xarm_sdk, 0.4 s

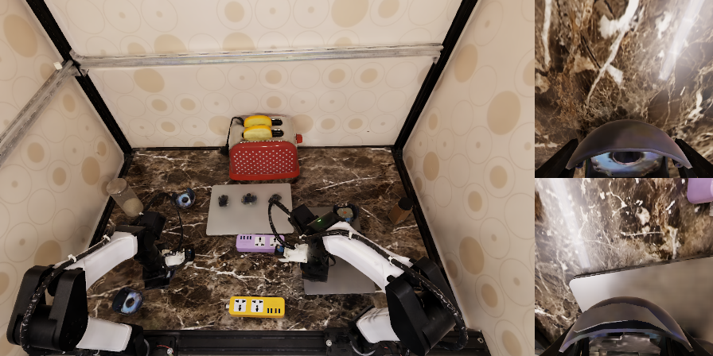R 190 -195 70, 2 0 -100, 98 -21 2, 72. L 216 271 22, -1 1 -100, -98 -19 1, 87. Camera -110 -72 903, 61 0 -79, -4 -100 -3
right.set_servo_cartesian([190.4, -194.9, 70.5, 179.1, -0.4, 77.7])
right.set_gripper_position(656)
left.set_servo_cartesian([216.0, 271.1, 21.7, 179.2, 0.5, -78.8])
left.set_gripper_position(798)

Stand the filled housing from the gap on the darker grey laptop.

right.set_servo_cartesian([180.3, -247.9, 65.1, 180.0, 0.2, 84.0])
right.set_gripper_position(558)
left.set_servo_cartesian([215.5, 270.9, 21.2, 179.2, 0.5, -78.9])
left.set_gripper_position(786)
